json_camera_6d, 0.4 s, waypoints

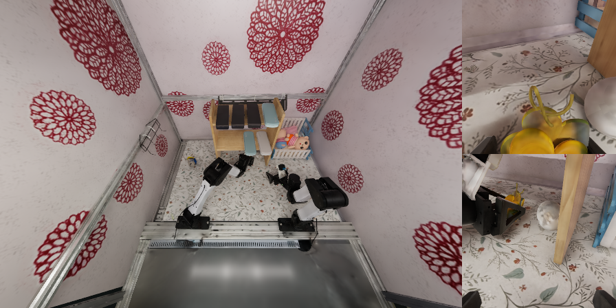R 296 122 910, -41 -50 77, 90 -34 26, 91. L 140 13 1064, 33 -50 80, 94 27 -22, 64. Camera 878, -2 -63 -78
{"right": {"position": [0.296, 0.122, 0.910], "rotation": [-0.134, -0.797, -0.588, 0.904, -0.342, 0.257], "gripper": 0.091}, "left": {"position": [0.140, 0.013, 1.064], "rotation": [0.101, -0.826, -0.555, 0.937, 0.266, -0.225], "gripper": 0.064}}

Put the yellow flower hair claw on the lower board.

{"right": {"position": [0.296, 0.122, 0.910], "rotation": [-0.134, -0.797, -0.590, 0.904, -0.341, 0.256], "gripper": 0.091}, "left": {"position": [0.068, 0.090, 0.977], "rotation": [0.043, -0.856, -0.515, 0.966, 0.167, -0.198], "gripper": 0.058}}
